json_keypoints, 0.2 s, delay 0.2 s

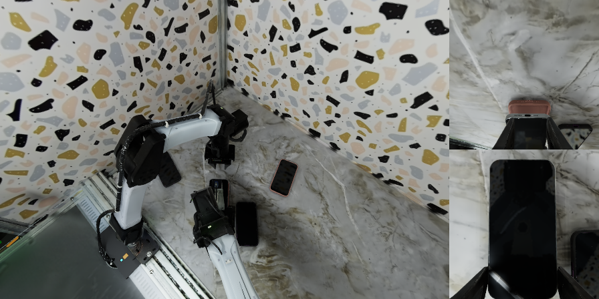R 240 145 44, 35 29 -89, 65 -76 1, 71. L 365 248 69, -12 -10 -99, 64 -76 -1, 31. Camera 120 2 769, 38 35 -86, 67 -74 0
{"right": {"points": [198.2, 110.8, 151.3, 210.3, 179.7, 43.7, 269.4, 110.5, 44.4]}, "left": {"points": [380.0, 259.7, 187.9, 381.6, 228.7, 69.2, 348.7, 267.8, 69.6]}}

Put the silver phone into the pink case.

{"right": {"points": [198.1, 110.1, 144.3, 214.3, 174.7, 36.7, 265.5, 113.2, 37.3]}, "left": {"points": [379.8, 259.7, 188.0, 381.1, 229.0, 69.3, 348.7, 267.5, 69.6]}}
